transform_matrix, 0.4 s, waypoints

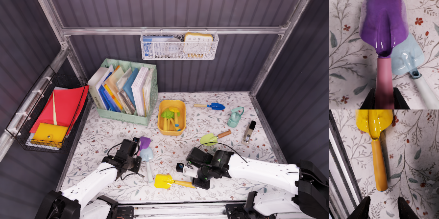R 126 -75 75, 4 23 -97, 96 -27 -2, 38. L 234 213 46, 43 -13 -89, -29 -96 0, 23. Camera -111 66 883, 63 -1 -78, -2 -100 -1
right matrix: 0.269 0.962 0.043 0.126 0.934 -0.271 0.234 -0.075 0.236 -0.023 -0.971 0.075; gripper: 0.038
left matrix: 0.851 -0.295 0.434 0.234 -0.264 -0.956 -0.130 0.213 0.453 -0.004 -0.891 0.046; gripper: 0.023

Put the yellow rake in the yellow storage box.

right matrix: 0.192 0.979 0.067 0.120 0.926 -0.203 0.319 -0.062 0.326 0.001 -0.945 0.092; gripper: 0.039
left matrix: 0.832 -0.303 0.464 0.240 -0.267 -0.953 -0.142 0.210 0.486 -0.006 -0.874 0.075; gripper: 0.000
